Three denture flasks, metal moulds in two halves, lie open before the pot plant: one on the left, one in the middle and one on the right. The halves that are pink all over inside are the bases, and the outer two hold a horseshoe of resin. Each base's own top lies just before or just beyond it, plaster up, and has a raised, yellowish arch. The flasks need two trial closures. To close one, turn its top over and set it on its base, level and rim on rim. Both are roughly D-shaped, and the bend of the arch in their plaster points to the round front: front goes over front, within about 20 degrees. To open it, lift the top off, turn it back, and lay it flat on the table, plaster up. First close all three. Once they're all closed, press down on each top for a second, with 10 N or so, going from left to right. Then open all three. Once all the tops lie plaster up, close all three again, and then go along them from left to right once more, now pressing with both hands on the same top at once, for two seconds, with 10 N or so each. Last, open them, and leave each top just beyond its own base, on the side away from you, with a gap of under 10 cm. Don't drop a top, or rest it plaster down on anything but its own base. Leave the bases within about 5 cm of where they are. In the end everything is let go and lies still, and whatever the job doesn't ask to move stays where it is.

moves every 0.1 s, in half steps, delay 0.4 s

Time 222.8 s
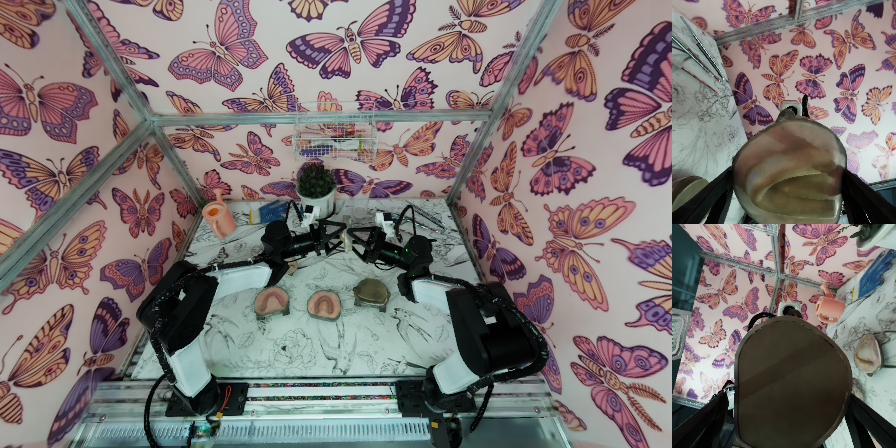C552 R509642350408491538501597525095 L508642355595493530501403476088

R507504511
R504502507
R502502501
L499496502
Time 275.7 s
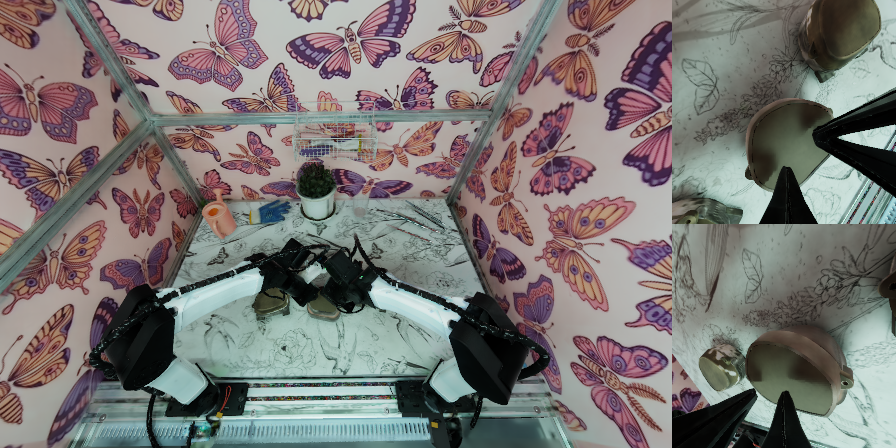C552 R496684321461589521578545456000 L485685322548588506564470429000

R516540483491500488500 L482536486490498511500
R513534486491500490500 L482538484490498511500
R516540483489500488500 L479542481489498513500
R520544481488500486500 L473548476487498516500
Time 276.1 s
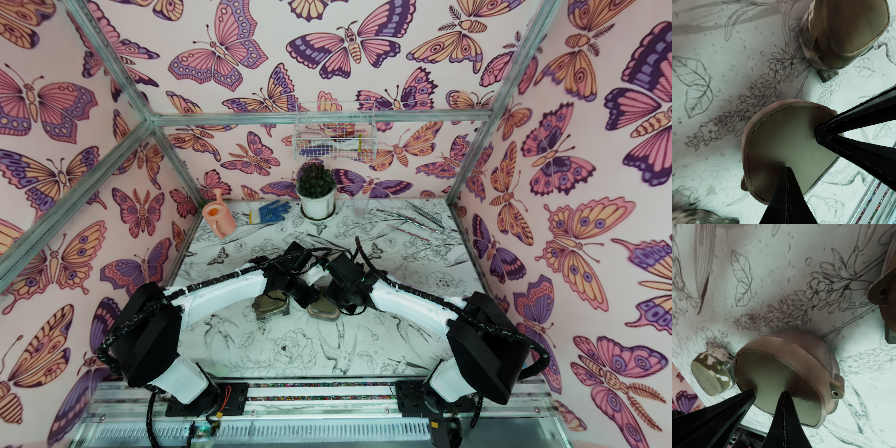C552 R497687321461590521578544456000 L486688322548588506564470429000

R523550476485500483500 L470552472486498518500
R526554473485500481500 L468554471484498518500
R530558472483500480500 L463560468483498521500
R533562469482500478500 L461562467481500523500
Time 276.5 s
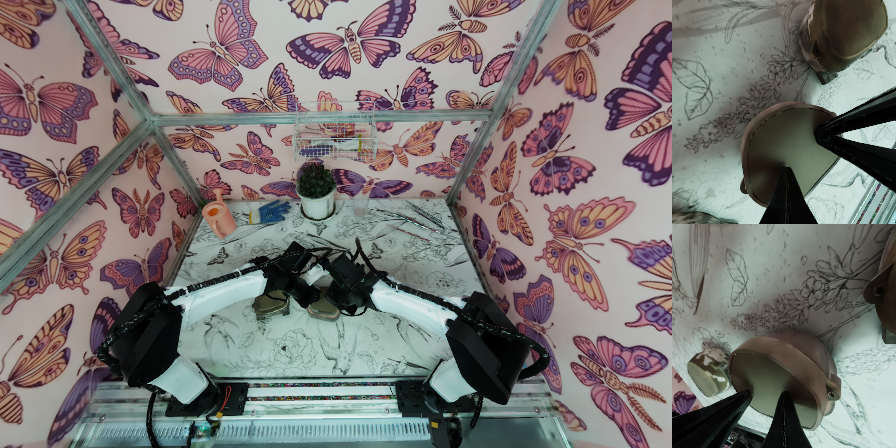C552 R497687320461590521578544456000 L487688322549587507564470430000

R535566466480500478500 L460566465481500523500
R535566466480500478500 L460564465481498523500
R535566466480500478500 L460564465481498523500
R537566466480500476500 L460564465481498523500
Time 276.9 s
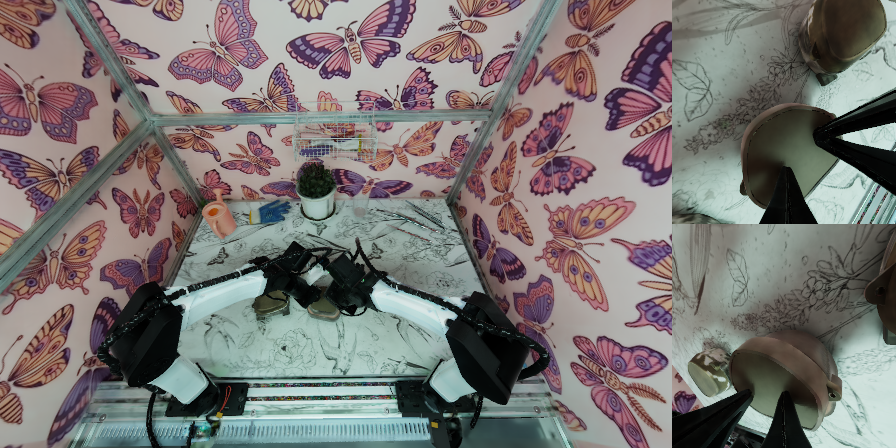C552 R497687321461590521578544456000 L487688322549587507564469430000

R536566464480500476500 L460564465481498523500
R536566464480500476500 L460564465481500523500
R537566466480500476500 L460564465481500523500
R537566466480500476500 L460564465481500523500
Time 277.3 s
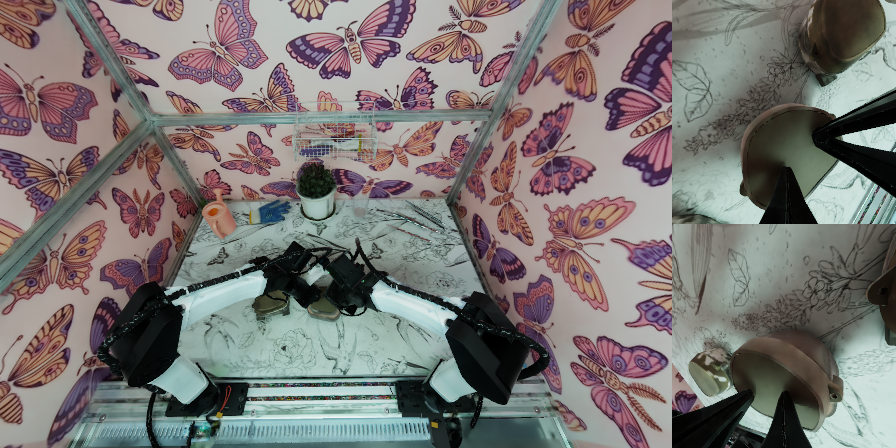C552 R497687321461589521578545456000 L487688322549587507564469430000

R536566464480500476500 L460564465481498523500
R540570461479500474500 L460564465481498523500
R544574460477500473500 L460564465481498523500
R547578457476500471500 L460564465481498523500
R548580455474500471500 L460564465481500523500
R548580455474500471500 L460564465481500523500
R547580455474500471500 L460564465481500523500
R547580455474502471500 L458564465481498523500
R547580455474502471500 L460564465481498523500
R548580455474502471500 L458564465481498523500
R547580455474502471500 L458564465481498523500
R548580455474500471500 L458564465481498523500
R548580455474500471500 L458564465481498523500
R548580455474502471500 L458564465482498525500
R548580455474502471500 L458564465480498526500
R548580455474502469500 L458564465482498525500
R548580455474502469500 L458564465482498525500
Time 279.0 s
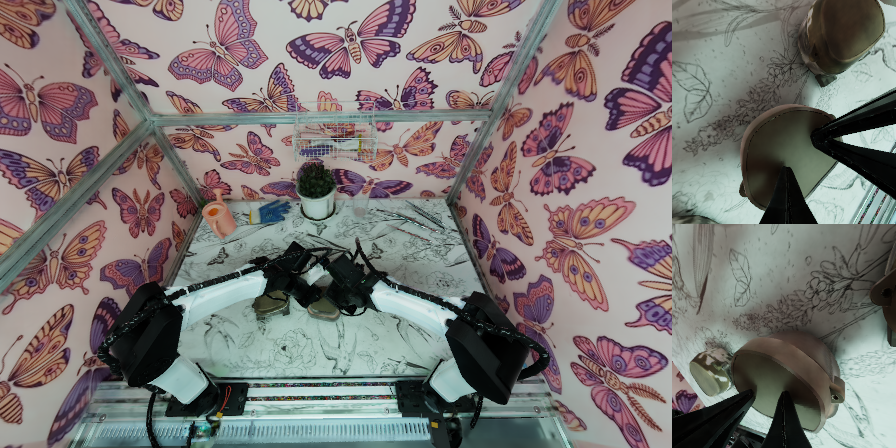C552 R497687321460589522578545456000 L487688323550587507564469430000

R548580455474502469500 L458564465482498525500
R548580455474502469500 L458564465482500525500
R548580455474502469500 L458564465482500525500
R548580455474502469500 L458564465482498525500
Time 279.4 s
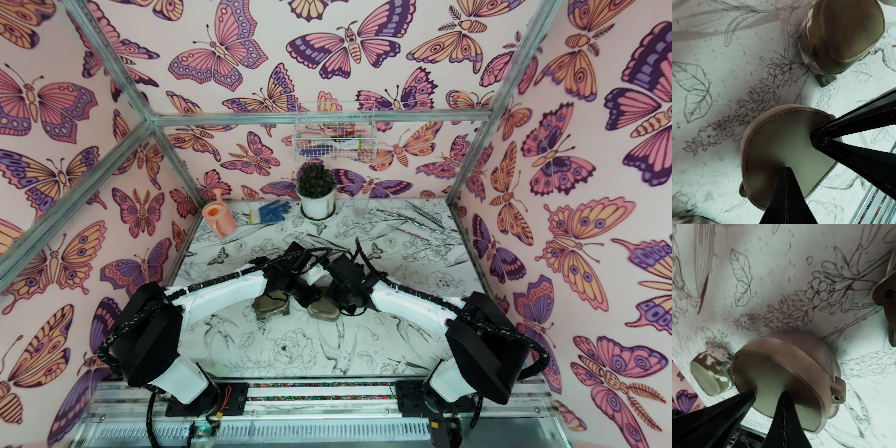C552 R497687321460589522578546457000 L487688323550587507564469430000

R548580455474502469500 L458564463480498526500
R548580455474502469500 L458564465480498526500
R548580455474502469500 L458564465482498525500
R548580455474502469500 L458564465482498525500
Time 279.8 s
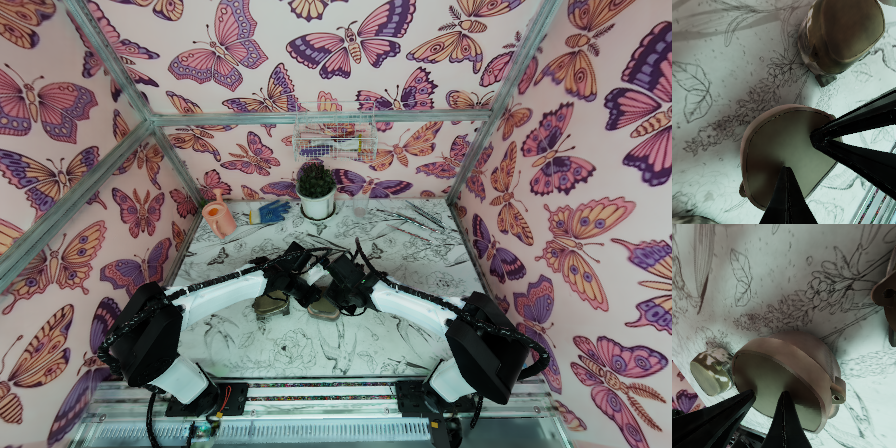C552 R497687321460589522578546457000 L487688323550587507564469430000

R548580455474502469500 L458564465482498525500
R548580455474502469500 L458564465482500525500
R548580455474502469500 L458564465482500525500
R548580455474502469500 L458564465482498525500
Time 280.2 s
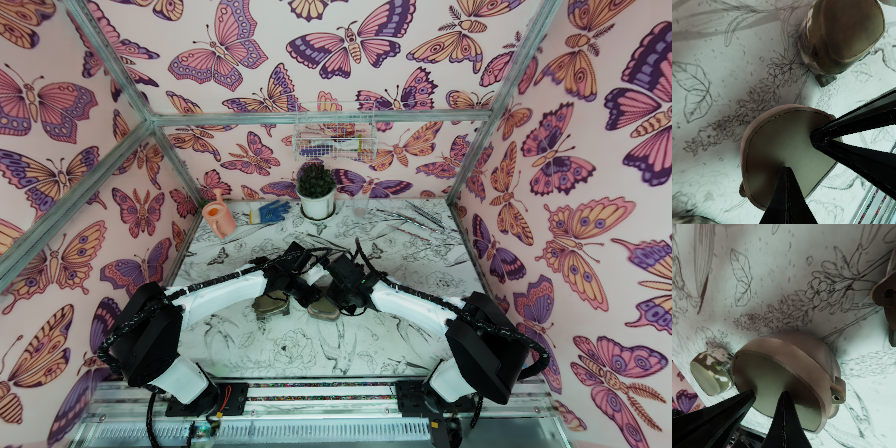C552 R497687321460589522578546457000 L487688323550587507564469430000

R548580455474502469500 L458564465480498526500
R548580455474502469500 L458564465480498526500
R548580455474502469500 L458564465482498525500
R535558468480502478500 L468550473484500520500
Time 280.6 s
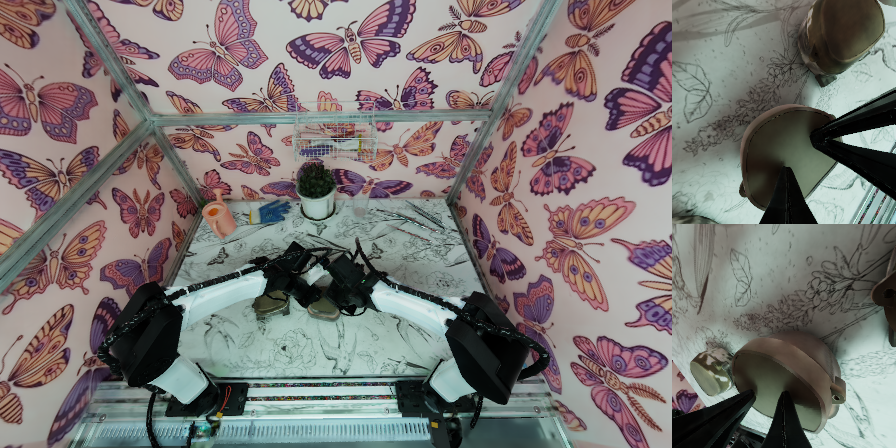C552 R497687321460589522578546457000 L487688323550587507564469430000

R520538481488500484500 L477534481489500515500
R506512492494500493500 L485514489494500510500
R495486503500500500500 L495494497499500504500
R499470502 L497478497
R500454502 L500460498
R532436511 L530442505
R565430519 L564428517
R590448521 L586440524
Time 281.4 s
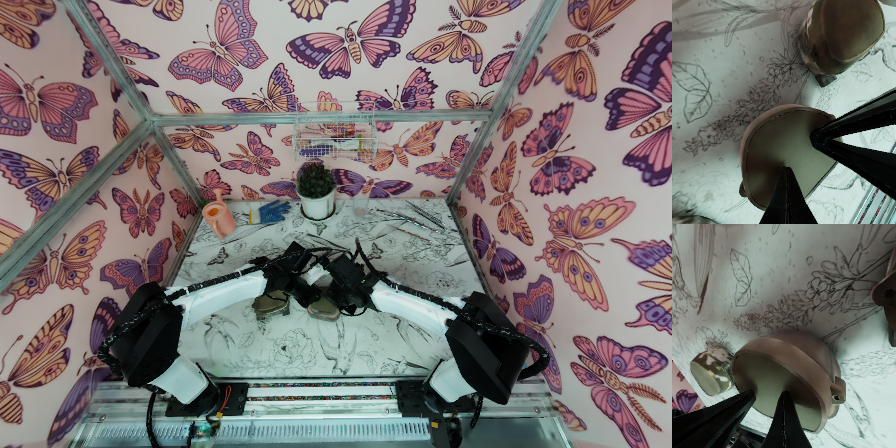C552 R497687321460589521578545456000 L487688322549587507564469430000

R592470514497496495500 L585468520
R584488506495492495500 L574488514495496503500
R581504502495490495500 L572498517495496503500
R581512502495490495500 L577496520
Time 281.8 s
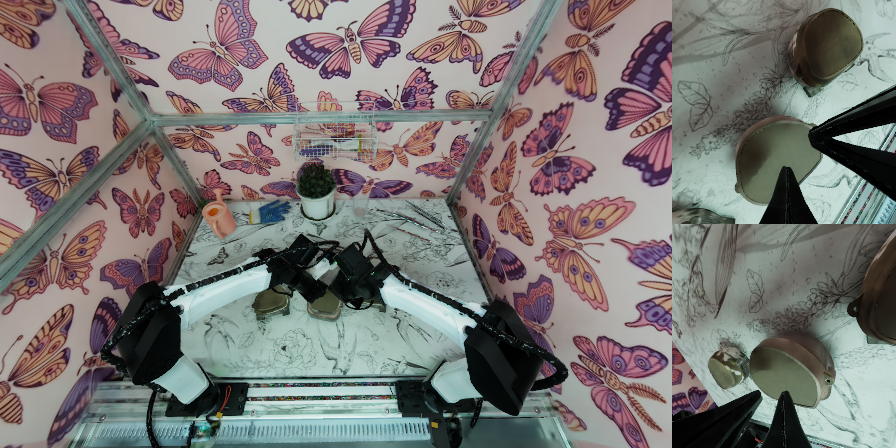C552 R503678324459588524576547455000 L494680324549587507563471428000

R581520500493490496500 L580496523
R570528499493490498500 L573506521
R557530496496490499500 L560512518
R541530492496490499500 L547514515
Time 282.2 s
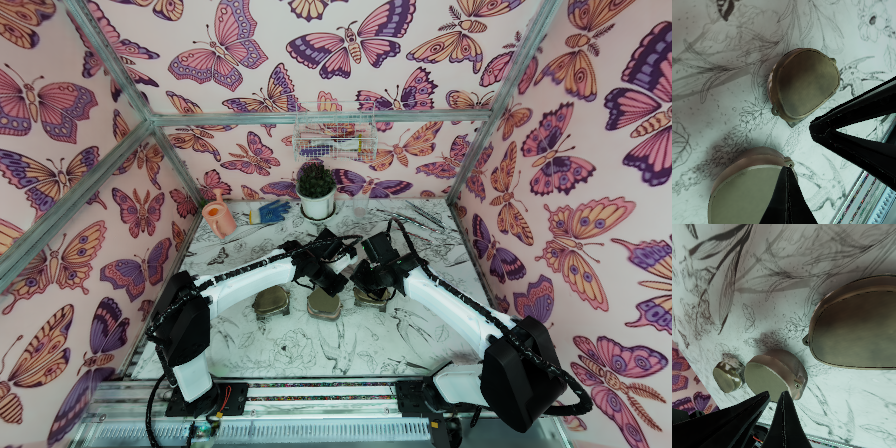C552 R518675329461588526575547454000 L507679327548588506563470429000

R530522495496490501500 L536510514
R523516500499492502500 L532502513
R512514499499492502500 L523496509
R505520497496494501500 L516498506
